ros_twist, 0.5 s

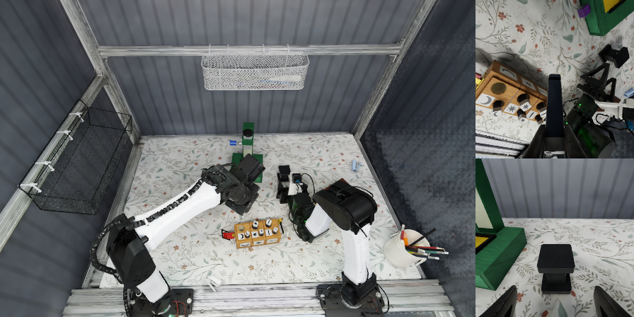R 413 -163 68, 99 6 -14, 6 -100 -2, 76. L 256 12 193, 28 -30 -91, 71 -58 41, 17. Camera -122 54 880, 63 -1 -77, -2 -100 -1

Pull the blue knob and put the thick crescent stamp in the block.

right_twist: {linear: {x: -0.001, y: 0.001, z: 0.000}, angular: {x: 0.00, y: 0.00, z: 0.00}}
right_gripper: {position: 0.076}
left_twist: {linear: {x: -0.030, y: 0.021, z: 0.003}, angular: {x: -0.10, y: 0.59, z: 0.29}}
left_gripper: {position: 0.002}
